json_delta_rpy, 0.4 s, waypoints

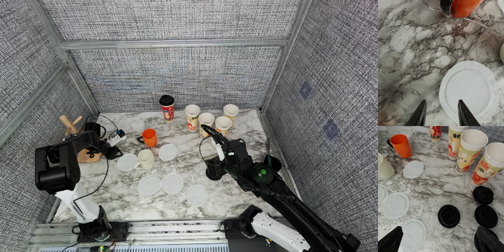R 218 -177 231, 69 31 -66, 42 -91 1, 93. L 371 319 63, 31 -33 -89, -70 -71 2, 40. Camera -170 -67 874, 66 0 -75, -2 -100 -2

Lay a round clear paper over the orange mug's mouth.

{"right": {"position": {"x": -0.7, "y": -0.5, "z": 2.7}, "rotation": {"roll": 0.1, "pitch": -0.2, "yaw": -0.2}}, "left": {"position": {"x": -2.3, "y": -0.8, "z": -8.4}, "rotation": {"roll": 0.0, "pitch": -0.1, "yaw": 0.0}}}
